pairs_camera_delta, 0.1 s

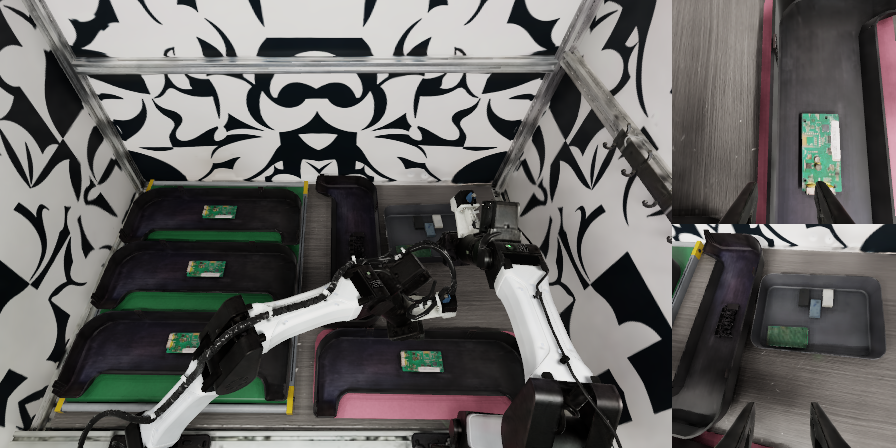R 249 44 846, -18 -6 98, 98 -7 18, 37. L 179 227 846, 54 52 66, 1 78 -62, 37. Camera 911, 1 -61 -79

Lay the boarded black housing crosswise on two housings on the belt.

R: position x=+0 y=+0 z=+0 rotation rx=+0.0 ry=+0.1 rz=+0.0 grip=-1 | L: position x=+0 y=+2 z=+13 rotation rx=-1.9 ry=+0.2 rz=+1.6 grip=-1
